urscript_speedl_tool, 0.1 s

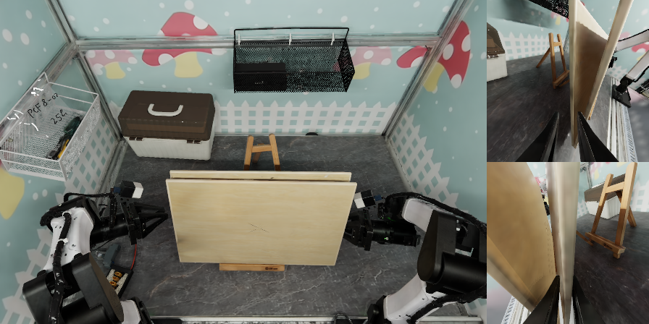R 253 710 359, -97 15 21, 25 40 88, 18. L -214 663 367, 86 26 44, 51 -31 -80, 27. Camera 880, 0 77 64, 100 0 0

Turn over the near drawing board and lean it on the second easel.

speedl(in_tool([0.000, 0.000, 0.000, 0.00, 0.00, 0.00]), a=5) # right
rq_move(207) # right
speedl(in_tool([0.019, -0.010, 0.008, -0.02, 0.07, -0.09]), a=5) # left
rq_move(180) # left
